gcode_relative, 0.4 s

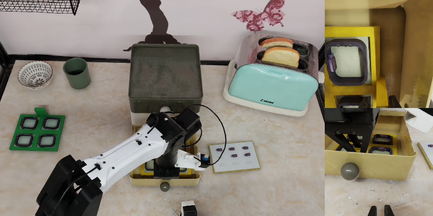R 204 -72 50, 94 10 -33, 12 -99 2, 11. L 311 -26 46, -2 -6 -100, -100 1 2, 18. Camera 5 0 867, 54 -1 -84, 1 -100 2

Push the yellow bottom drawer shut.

T1 G91 G1 X0.0 Y0.0 Z0.0 A0.0 B0.0 C0.0 S9.7
T2 G91 G1 X-0.3 Y-0.7 Z14.9 A0.3 B0.3 C-0.1 S23.2
